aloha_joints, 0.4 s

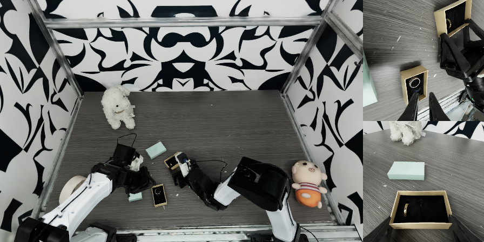R joints 57 121 40 57 21 8, 303 58 22, 76 54 -36, 58 -81 1, 75. L joints -16 67 36 -37 29 -37, 200 159 74, 14 -55 -82, 20 -80 57, 13. Camera -104 56 876, 60 -1 -80, -1 -100 1
[-0.278, 1.169, 0.625, -0.644, 0.506, -0.645, 0.14, 1.002, 2.104, 0.707, 0.989, 0.361, 0.142, 0.83]

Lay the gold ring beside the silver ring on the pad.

[-0.395, 1.607, 1.060, -0.857, 0.321, -0.874, 0.14, 1.002, 2.104, 0.707, 0.989, 0.361, 0.142, 0.80]
